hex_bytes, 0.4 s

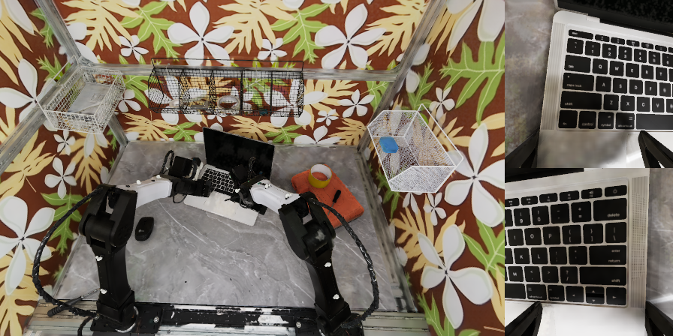R -6 867 499, -1 93 36, 92 15 -36, 94. L -210 865 566, 29 84 47, 95 -18 -25, 94. Camera 888, 0 79 61, 100 0 0

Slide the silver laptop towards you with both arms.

6CC84277A8717B075201765B80370382F84472A00C
